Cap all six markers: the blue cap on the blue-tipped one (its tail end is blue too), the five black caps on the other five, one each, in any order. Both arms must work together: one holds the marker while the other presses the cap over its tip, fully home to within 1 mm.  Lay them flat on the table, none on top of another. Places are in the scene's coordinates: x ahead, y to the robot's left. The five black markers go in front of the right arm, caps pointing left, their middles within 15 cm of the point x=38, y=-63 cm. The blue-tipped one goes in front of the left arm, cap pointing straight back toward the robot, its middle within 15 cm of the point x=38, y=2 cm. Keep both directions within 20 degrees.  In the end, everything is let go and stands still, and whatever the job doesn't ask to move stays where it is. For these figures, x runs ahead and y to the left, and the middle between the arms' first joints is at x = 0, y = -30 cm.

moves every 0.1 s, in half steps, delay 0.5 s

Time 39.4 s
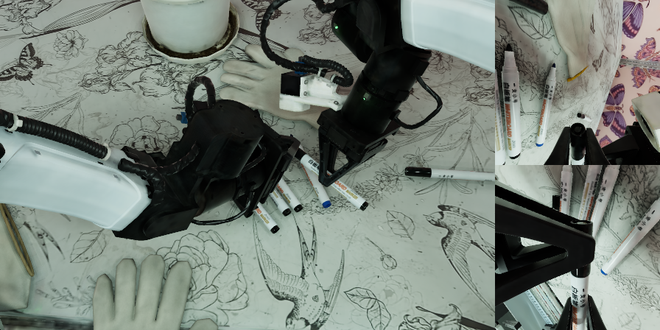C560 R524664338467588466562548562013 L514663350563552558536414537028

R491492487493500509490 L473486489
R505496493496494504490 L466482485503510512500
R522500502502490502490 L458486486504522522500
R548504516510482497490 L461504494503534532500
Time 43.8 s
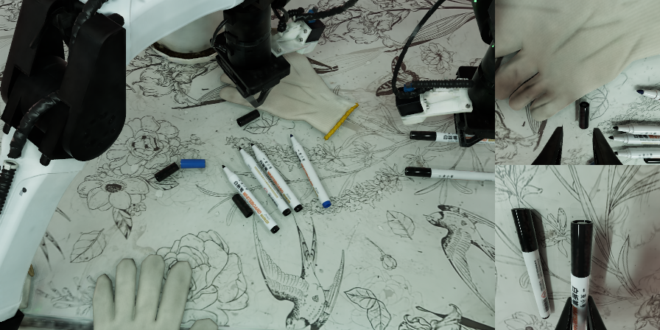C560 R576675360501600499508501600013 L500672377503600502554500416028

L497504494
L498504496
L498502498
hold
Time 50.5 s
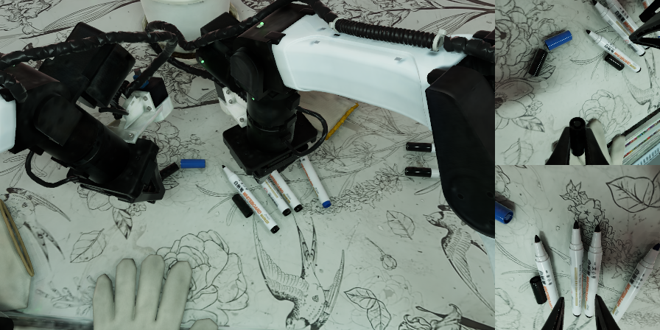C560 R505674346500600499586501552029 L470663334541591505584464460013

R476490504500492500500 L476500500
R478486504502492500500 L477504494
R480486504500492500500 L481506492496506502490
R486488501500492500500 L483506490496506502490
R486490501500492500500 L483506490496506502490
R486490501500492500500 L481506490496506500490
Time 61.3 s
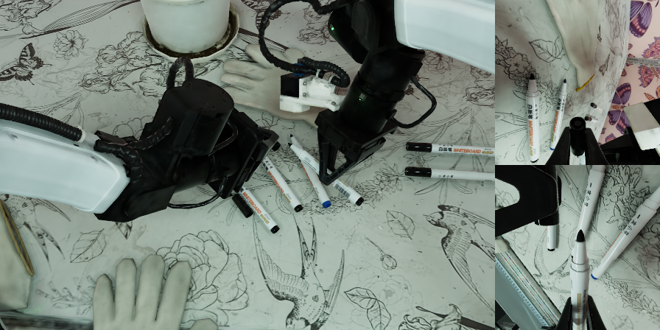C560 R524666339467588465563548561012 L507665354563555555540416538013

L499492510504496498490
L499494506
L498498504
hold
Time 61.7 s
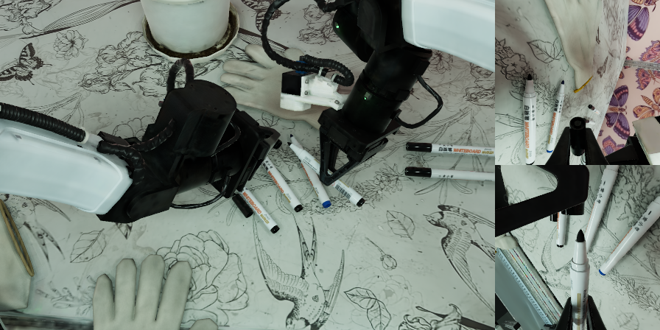C560 R524663338464586465561551561012 L507664355563554556538416538013

hold
hold
hold
hold
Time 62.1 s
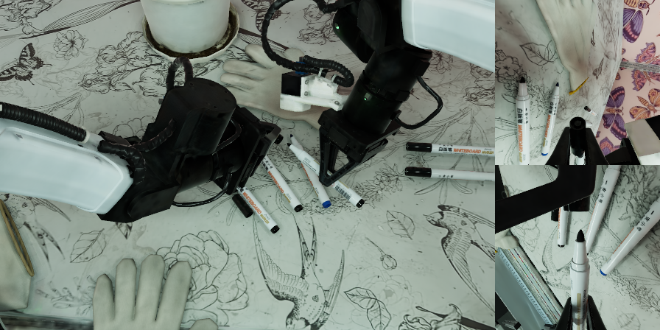C560 R523663338464586465561551561012 L508663356563552558537415537013

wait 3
L500502502
L500500504
L502502502
L506504495
L507506491
L507504489
L513502485
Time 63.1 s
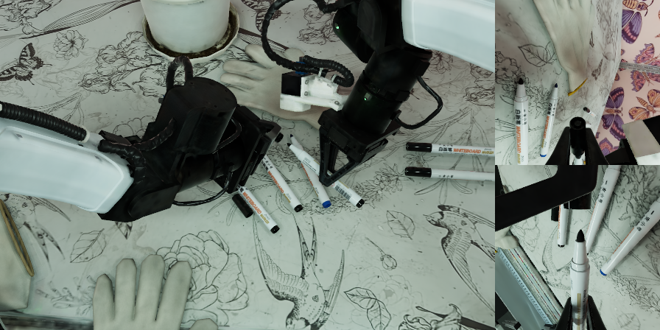C560 R524663338464586465561551561012 L508663356563552558536414537013

L516504480
L518504478
L522502476
L522500476
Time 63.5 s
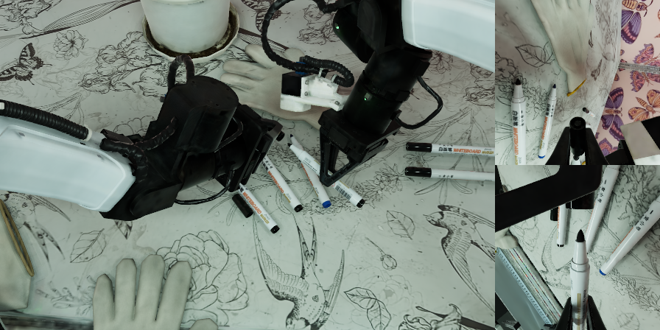C560 R524664338464586465561550561012 L508663356562552559536414537013

R498502504 L520498478
R498502504 L515498485
R498502504 L515498485
R498502504 L513498487
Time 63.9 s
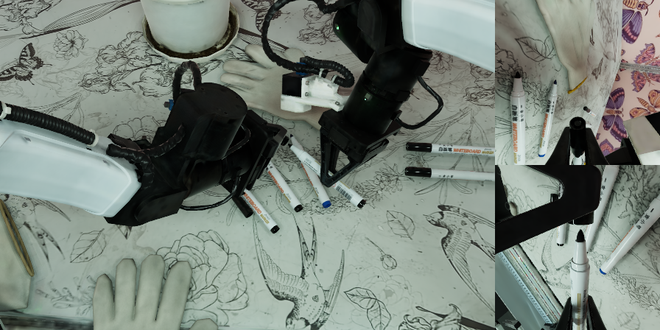C560 R524664338465586464561550561012 L510663354561552559537415537013

R498502504 L511498489
L505498493
L504498496
L504498496
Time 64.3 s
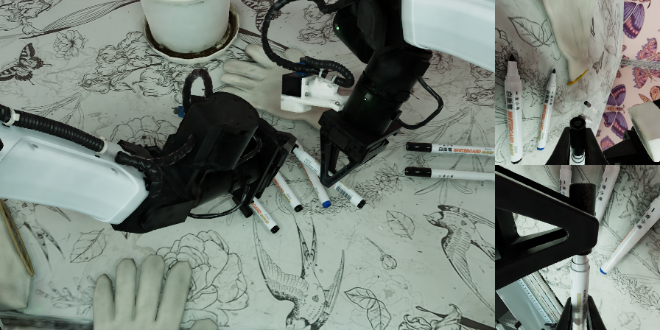C560 R524663338464586464561551561012 L513663352562552559537415537013

L504498496
L504498496
L504498496
L502498496
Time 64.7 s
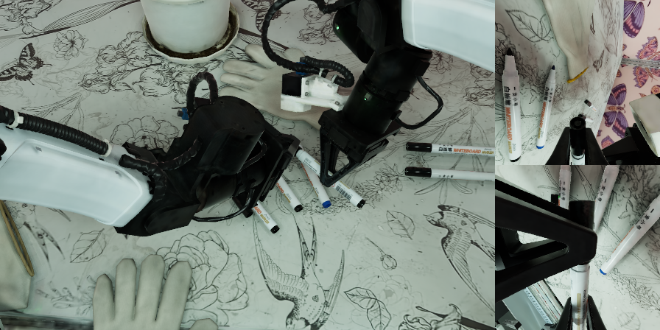C560 R524664338464586464561550561012 L514663351562552559538415537013

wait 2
R488498517509500507490 L515496485497508494490
R477496532515500513490 L527494471495516492490
R464492548522500518490 L538490458495522490490
R456488560528500523490 L549488445493530487490
R445482576535500531490 L560484430491538485490
R434476591542500536490 L568482417488544481490
R434476589542500536490 L567482419488544483490
R436478588541500534490 L567482419488544483490
R452484569533500527490 L551486441493532487490
R468492547522500518490 L534490461495522490490
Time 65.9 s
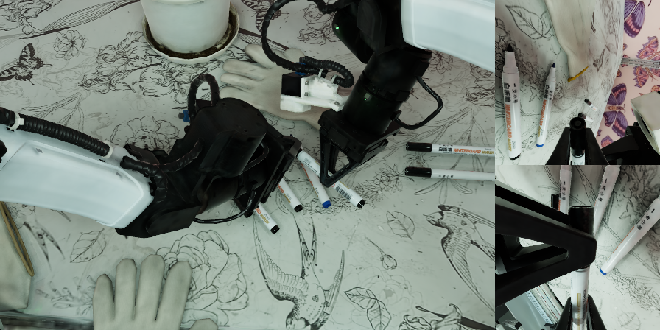C560 R523664338464586465561551561012 L514663350562552558537415537013

R481496530513500511490 L520494478497514492490
R495498511504500504490 L507496493500504496490
R500500502500500500490 L500498502500500498490
R507500493496500496490 L493500509502496500490
R506500495 L493500509502496500516
R504502496 L495500507502498500516
R504502496 L495500507502498500514
R503500492 L495500507
R503498490 L495500507
R503498490 L494500505
R503498490 L485492495
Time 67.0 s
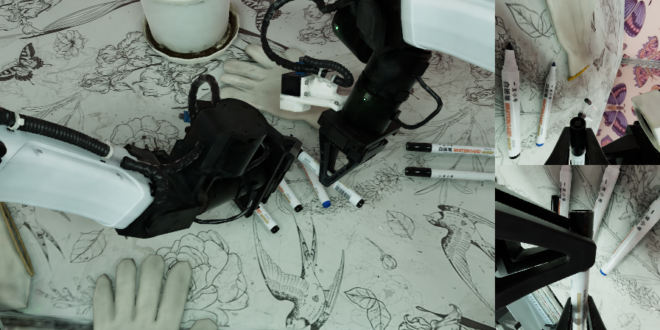C560 R524664338464587465561550561012 L514663350562552558536415538028

R503498490 L474486484
R516500500500494498490 L464482479503514514500
R529502511504490498490 L456484476504528524500
R551504529512480495490 L452498478503540534500
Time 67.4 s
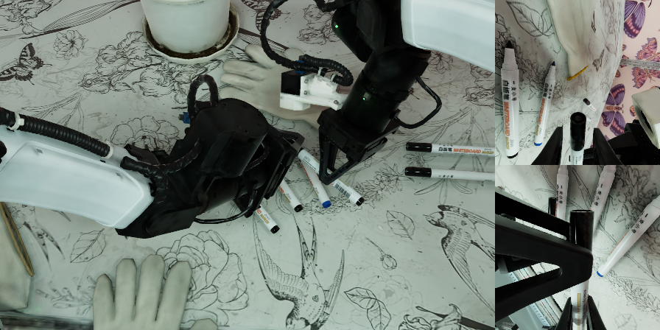C560 R524664339465587466561549562012 L514663350562552559535415538028

R568506544517474492490 L444518483502544542500
R579508551521468492490 L444532481500548546500
R583510548521466490490 L450532481500552546500
R585510546521464490490 L456522484502554542500
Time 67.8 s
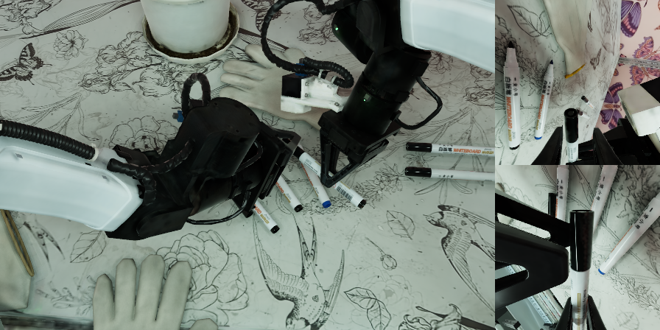C560 R525664338466587464561549562012 L512658348564551557538414535028

R585510546521462488490 L456514486504556540500
R585510546523460488490 L454514486504556538500
R585510548523460488490 L454516484502556538500
R585510548523460488490 L452518484502556538500
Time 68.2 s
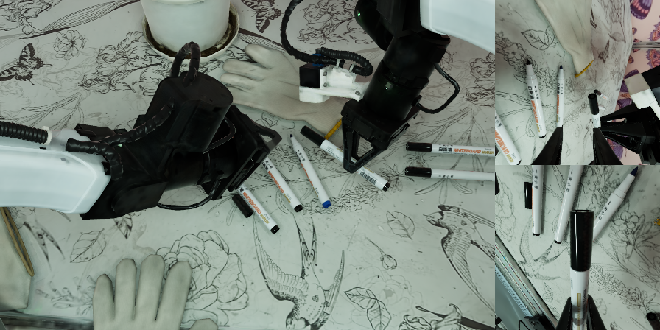C560 R535665346472591469556541572012 L504661349563563546558423526028

R584510554523462490490 L452522484500556540500
R584512558525462490490 L448530483498556542500
R582512561525462490490 L446538481496556545500
R582512563527460487490 L444538479494556543500
